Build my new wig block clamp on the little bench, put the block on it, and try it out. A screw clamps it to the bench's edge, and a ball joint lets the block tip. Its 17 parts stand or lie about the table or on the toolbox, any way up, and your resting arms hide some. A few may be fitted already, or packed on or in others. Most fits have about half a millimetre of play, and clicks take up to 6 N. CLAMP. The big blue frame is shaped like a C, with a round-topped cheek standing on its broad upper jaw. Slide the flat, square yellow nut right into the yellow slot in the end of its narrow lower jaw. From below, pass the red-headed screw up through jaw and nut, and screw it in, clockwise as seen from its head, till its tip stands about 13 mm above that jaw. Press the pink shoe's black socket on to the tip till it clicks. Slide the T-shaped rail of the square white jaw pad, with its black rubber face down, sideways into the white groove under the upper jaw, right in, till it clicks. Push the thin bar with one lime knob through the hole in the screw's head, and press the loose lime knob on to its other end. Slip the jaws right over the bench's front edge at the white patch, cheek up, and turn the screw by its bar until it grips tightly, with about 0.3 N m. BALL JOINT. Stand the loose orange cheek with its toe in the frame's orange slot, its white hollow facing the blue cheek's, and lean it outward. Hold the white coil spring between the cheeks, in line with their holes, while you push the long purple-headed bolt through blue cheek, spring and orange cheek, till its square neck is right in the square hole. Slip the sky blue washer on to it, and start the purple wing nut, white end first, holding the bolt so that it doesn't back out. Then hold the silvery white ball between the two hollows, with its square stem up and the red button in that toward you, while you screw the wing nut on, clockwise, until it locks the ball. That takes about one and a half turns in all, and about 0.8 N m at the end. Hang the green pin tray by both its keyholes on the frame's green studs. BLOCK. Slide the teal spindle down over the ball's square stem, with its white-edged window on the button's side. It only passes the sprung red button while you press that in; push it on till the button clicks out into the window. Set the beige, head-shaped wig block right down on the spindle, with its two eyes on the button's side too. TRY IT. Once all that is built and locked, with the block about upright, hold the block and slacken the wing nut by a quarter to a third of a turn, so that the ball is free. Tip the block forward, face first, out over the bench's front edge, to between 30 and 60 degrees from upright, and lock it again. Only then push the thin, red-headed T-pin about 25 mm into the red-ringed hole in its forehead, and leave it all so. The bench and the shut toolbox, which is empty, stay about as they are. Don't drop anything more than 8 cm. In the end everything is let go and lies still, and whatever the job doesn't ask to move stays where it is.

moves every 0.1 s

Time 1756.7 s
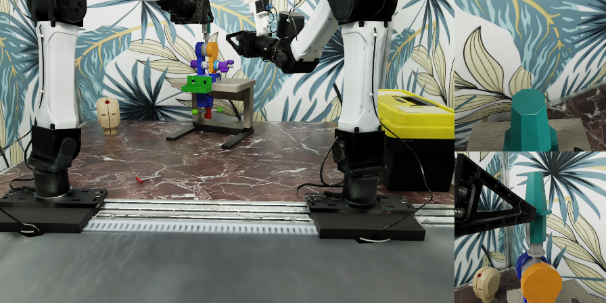C519 R502508524424481562563501577044 L483497540542528586590498457056

L505497511503500498500
L504496509503500498500
L505497508502500498500
L505498508
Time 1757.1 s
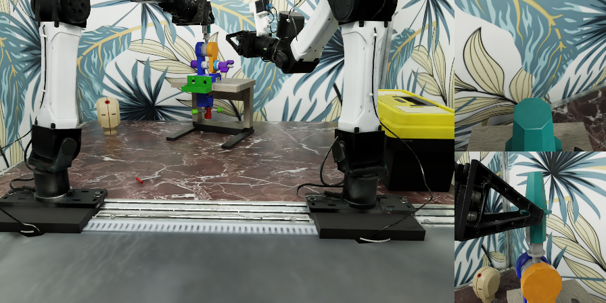C519 R502508524424481562563501577044 L483498542542527587590498457056

L504497507
L503497505
L503497503
L503496503
L503496503
L503496503
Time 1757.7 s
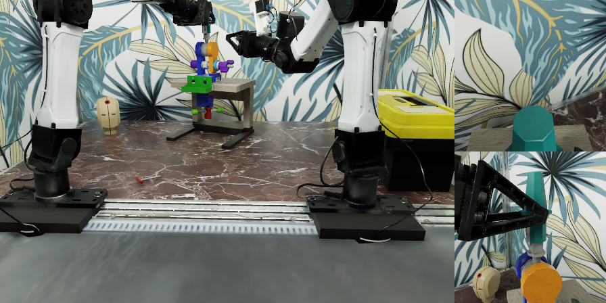C519 R502508524424481562563501577044 L484498543541527587590498457056

L502497502
L502498501
hold
hold
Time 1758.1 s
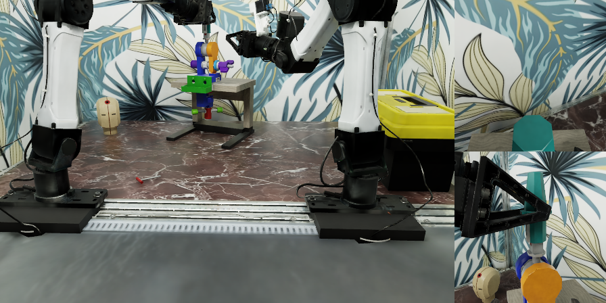C519 R502508524424481562563501577044 L484497544542525587590498457056

hold
hold
L500500499500501500495
L500500499500501500495
L500500499500500500495
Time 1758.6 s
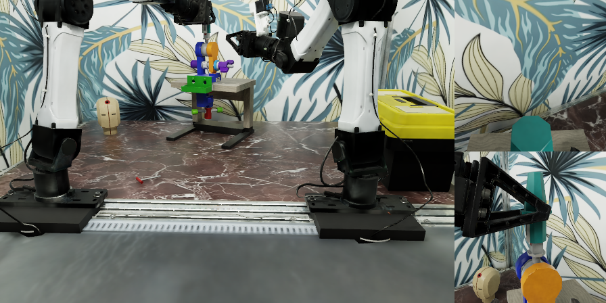C519 R502508524424481562563501577044 L484497544542525587590498457051

L500501500500500500495
L500501500500500500495
L500501500500500500495
L500501500500500500495
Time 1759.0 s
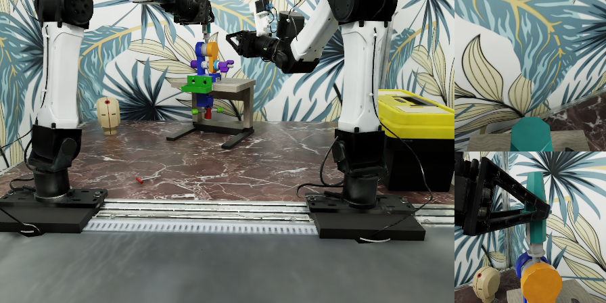C519 R502508524424481562563501577044 L484497544542525587590498457045

L500501500500500500495
L500501500499500500495
L500502500499500501495
L499502500499500501495
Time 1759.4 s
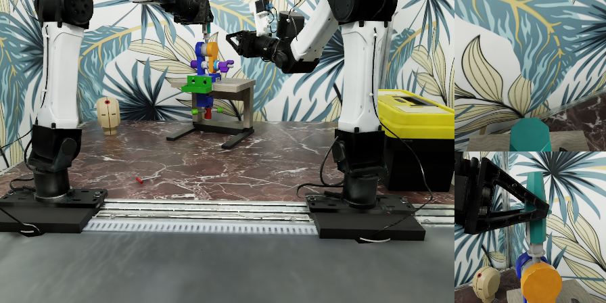C519 R502508524424481562563501577044 L485496544542525587590498457037

L499502500499500501495
L499502500499500501495
L499502500499500501495
L499502500499500501495
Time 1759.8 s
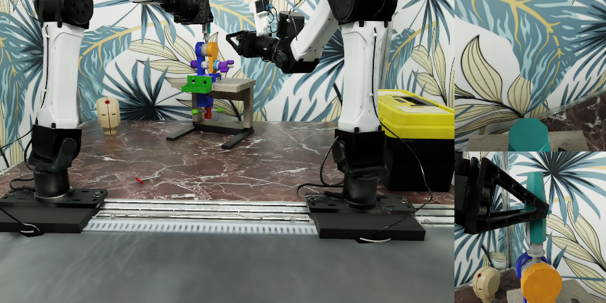C519 R502508524424481562563501577044 L485496544543525587590497457036

L499502500499500501509
hold
hold
hold
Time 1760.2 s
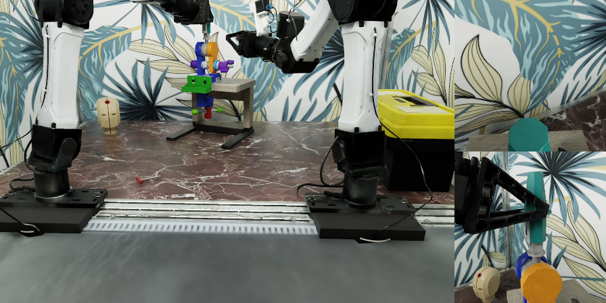C519 R502508524424481562563501577044 L485497544543525587590497456036

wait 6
L499504500
L499506500
L500509500
L500511500499499501500
L500514500
L500516500498500501500
L501519499497500502500
L501520499497500502500
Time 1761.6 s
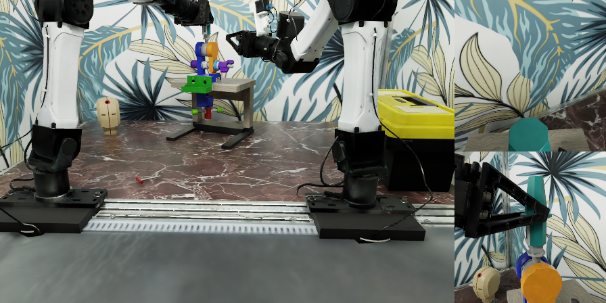C519 R502508524424481562563501577044 L485498544543525587590498456036

L500518499497500501500
L500517499497500501500
L500516499497500501500
L500515499
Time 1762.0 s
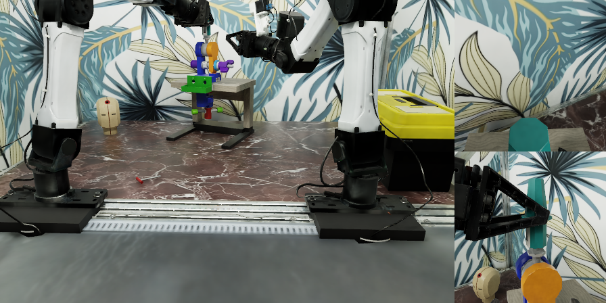C519 R502508524424481562563501577044 L485498544543526587590498456036

L500515499
L500515499
L500514499497500502500
L500512499497500502500
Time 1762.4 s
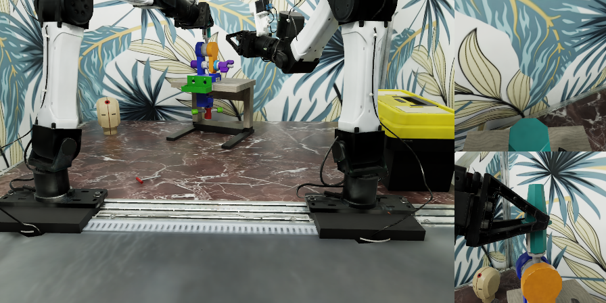C519 R502508524424481562563501577044 L485500544543526587590498456036

L500509499
L500507499
L500507499
L500507499
L500507499
L500507499
L500506499
L500505499
L500505499
L500505499
L500505499
L500505499
L500505499
L500505499
L500505499
L500505500
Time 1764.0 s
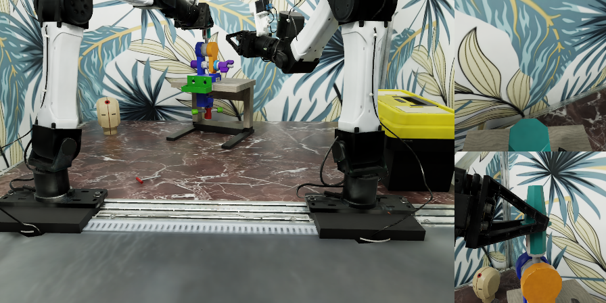C519 R502508524424481562563501577044 L485500544543526587590498456036

L500504500
L500500500500500500500
L499495500502500499500
L499492500503500499500
L499489500503500498500
L499487500504500498500
L499484500504500497500
L499484500504500497500
L499485500504500497500
L499485500504500498500
L499485500504500498500
L499485500504500498500
L499484500504500497500
L499485500504500497500
L499485500504500498500
L499485500504500498500
L499486500504500498500
L499486500504500498500
L499487500503500498500
L499487500503500498500
L499488500503500498500
L499488500503500498500
L499488500503500498500
L499488500503499498500
L499489500503499498500
L499489500503500498500
L500489499503500498500
L500489499503500498500
L500489499503500498500
L500490500503500498500
L500490500503500498500
L500490499503500499500
L500490499503500499500
L500490500503500498500
L500490500503500498500
L500491500503500499500
L500491500
L500492500
L500492500
L500492500
L500492500
L500492500
L500492500
L500492500
L500493500
L500493500
L500493500
L500493500
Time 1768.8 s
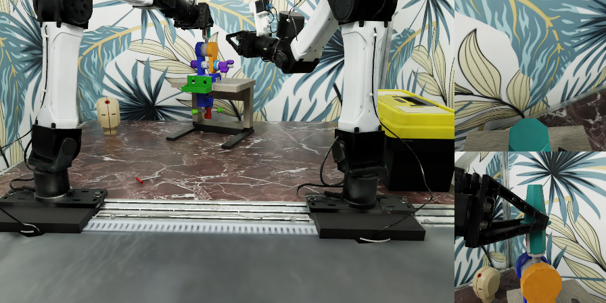C519 R502508524424481562563501577044 L485500544543525587590498456036

L500493500
L500493500502500498514
L500493500502500498514
L499503499498500500508
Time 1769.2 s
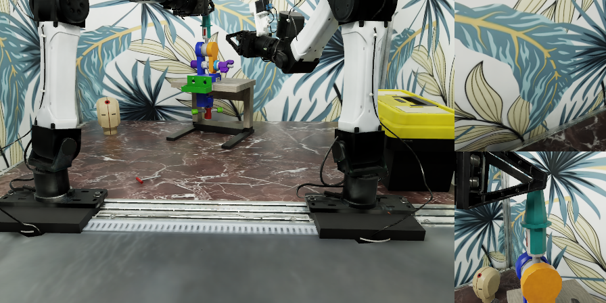C519 R502508524424481562563501577044 L484485542545510589589497455049

L502535503490500505500
L505559509485500509500
L506563510484500509500
L500557497484500509500
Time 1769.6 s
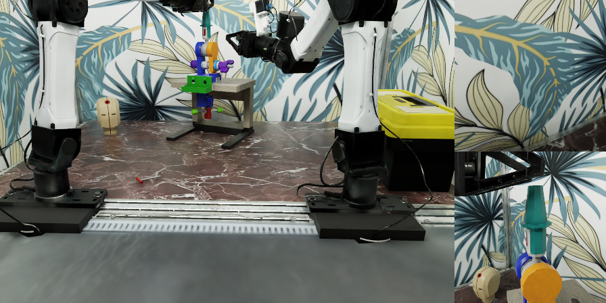C519 R502508524424481562563501577044 L484488543544513589590497456049

L494542482487500507500
L483517468492501504540
L474490459498502500540
L476472463502502497525
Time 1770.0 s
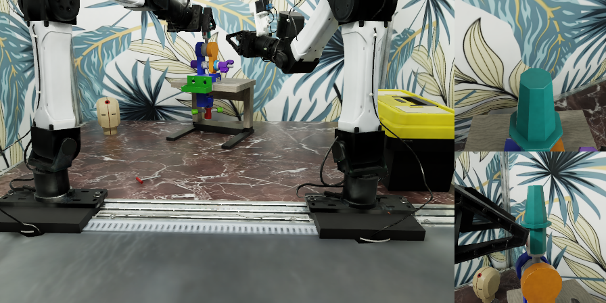C519 R502508524424481562563501577044 L479500536543526587590498456090

L469471476504501497505
L465483488503500498500
L462498495501499500500
L464506502502497500500
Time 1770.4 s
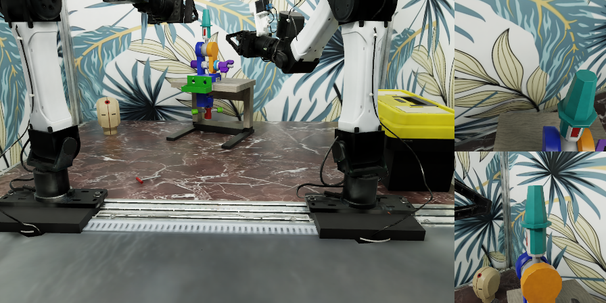C519 R502508524424481562563501577044 L466496535538523589592497461093

L469505507505496499500
L474502509506496498500
L476505511506494498500
L477508513506493498500
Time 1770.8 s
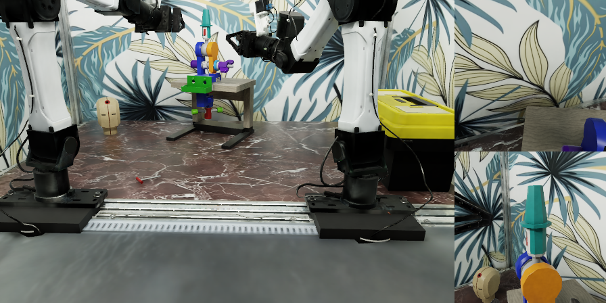C519 R502508524424481562563501577044 L456502539531521593595498468093

L476515515505491499500
L483512512504493499500
L481516513503491500500
L479520512503490500500
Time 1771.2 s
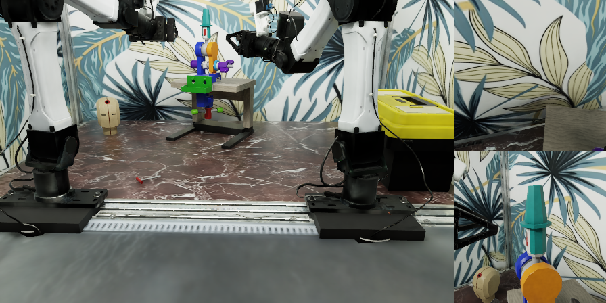C519 R502508524424481562563501577044 L449508543524518595597498476093

L473525514503488500500
L478521511502491500500
L477520510502490499500
L475518508503490499500
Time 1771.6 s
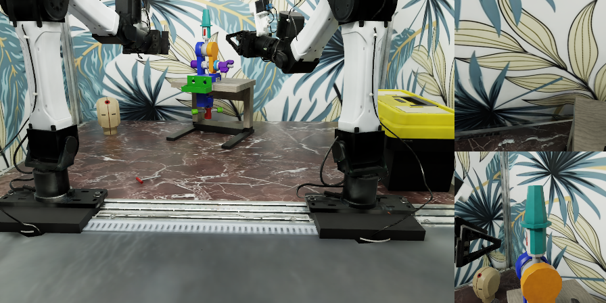C519 R502508524424481562563501577044 L442516547513518597599499487093

L470523508503488499500
L476520506502491499500
L476521504502490499500
L474519502503490499500
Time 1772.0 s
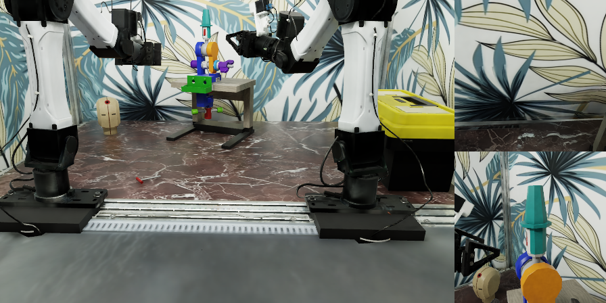C519 R502508524424481562563501577044 L433525549503518598600500497093

L469523501503488498500
L475519501502490498500
L475519499502490498500
L474518497503490499500
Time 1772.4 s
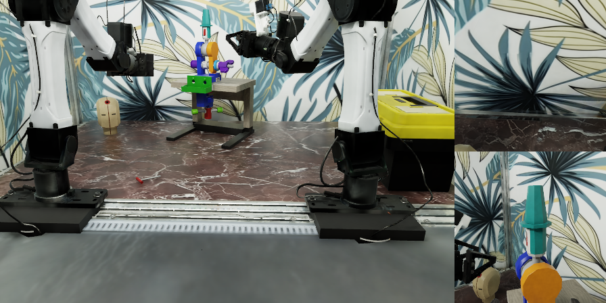C519 R502508524424481562563501577044 L424532548492517598600500508093

L467524495503488499500
L474520496502490499500
L475520494502490499500
L474517492504490498500
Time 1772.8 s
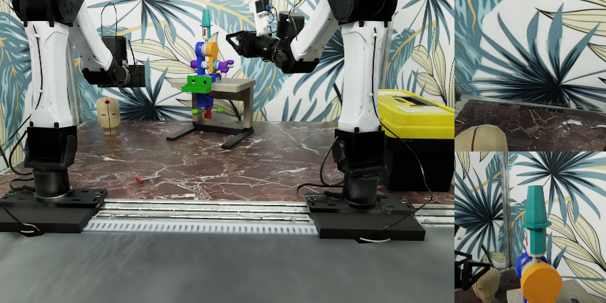C519 R502508524424481562563501577044 L416540547483517597599500517093

L469522489504488498500
L476518492502491499500
L480520492502492499500
L482522491503493499500
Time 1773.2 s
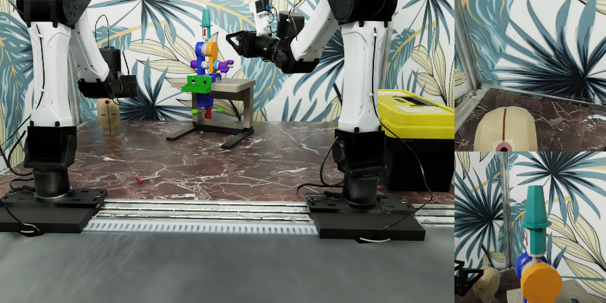C519 R502508524424481562563501577044 L408547544474516595596500527093

L481529490503493498500
L485532492501495499500
L492525495501497499500
L497516498
